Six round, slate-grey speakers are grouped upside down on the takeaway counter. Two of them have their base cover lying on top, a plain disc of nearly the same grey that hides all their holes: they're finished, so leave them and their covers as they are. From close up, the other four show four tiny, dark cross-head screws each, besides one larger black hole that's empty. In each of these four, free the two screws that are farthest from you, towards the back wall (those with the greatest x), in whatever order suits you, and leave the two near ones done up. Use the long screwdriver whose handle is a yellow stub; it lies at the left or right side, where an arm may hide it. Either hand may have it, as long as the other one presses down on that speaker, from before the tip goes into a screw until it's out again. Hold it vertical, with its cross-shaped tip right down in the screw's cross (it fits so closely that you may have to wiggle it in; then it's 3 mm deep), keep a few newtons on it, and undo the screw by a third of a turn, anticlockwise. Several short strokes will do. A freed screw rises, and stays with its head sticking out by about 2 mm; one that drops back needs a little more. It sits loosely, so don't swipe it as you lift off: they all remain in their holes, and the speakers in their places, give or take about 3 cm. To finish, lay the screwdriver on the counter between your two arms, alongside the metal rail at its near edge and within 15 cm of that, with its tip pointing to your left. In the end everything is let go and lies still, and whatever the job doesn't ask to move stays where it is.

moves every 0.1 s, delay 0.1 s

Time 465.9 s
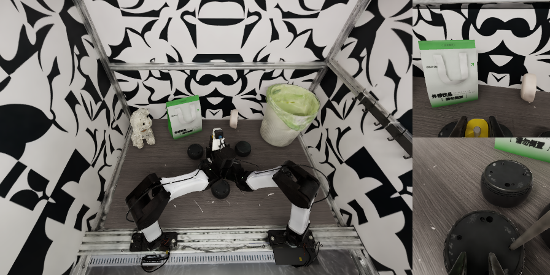C551 R508714368432552552561501579022 L513659378478508597598501522022

R506513490495497496500 L501492499500495499490
R505513489495497496500 L502477499502496498490
R505513489495497496500 L504475500501497499490
R505513490495497496500 L504476499
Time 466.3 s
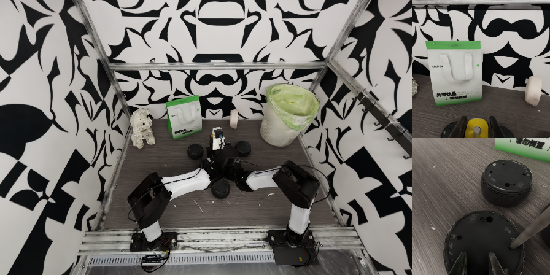C551 R508714368432552552561501579022 L513656378475508597597500525022

R506513490495497496500 L508482499500507500490
R505513490495497496500 L512486499501516500490
R505513489495497496500 L515487497501526500490
R505513489495497496500 L515491496502533501490
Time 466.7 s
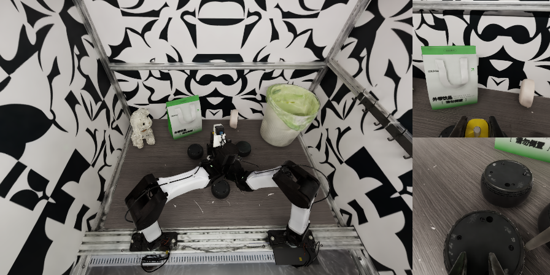C551 R508714368432552552561501579022 L514652377486508599599499514022

R505513490495497496500 L515494497502536501490
R506513490495497495500 L517494497503538501490
R505513490495497496500 L520493495503539500490
R506513490495497496500 L521493492504540500490
